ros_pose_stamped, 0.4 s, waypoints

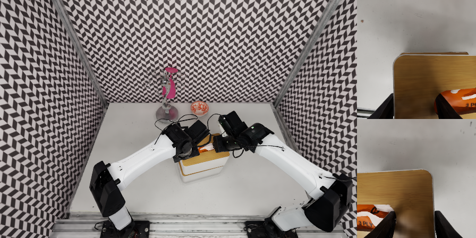R 298 -105 203, 41 20 -89, 21 -97 -12, 53. L 262 50 196, 36 -6 -93, 26 -95 16, 55. Camera -118 69 890, 63 1 -77, 0 -100 -1
right_pose: {position: {x: 0.2976, y: -0.1054, z: 0.2028}, orientation: {x: -0.968, y: -0.089, z: -0.220, w: 0.083}}
right_gripper: {position: 0.0535}
left_pose: {position: {x: 0.2618, y: 0.0500, z: 0.1962}, orientation: {x: 0.972, y: 0.142, z: 0.178, w: 0.055}}
left_gripper: {position: 0.0549}

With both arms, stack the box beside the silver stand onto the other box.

right_pose: {position: {x: 0.3004, y: -0.1024, z: 0.2107}, orientation: {x: -0.958, y: -0.101, z: -0.246, w: 0.112}}
right_gripper: {position: 0.0472}
left_pose: {position: {x: 0.2635, y: 0.0554, z: 0.1979}, orientation: {x: 0.970, y: 0.147, z: 0.188, w: 0.040}}
left_gripper: {position: 0.0481}
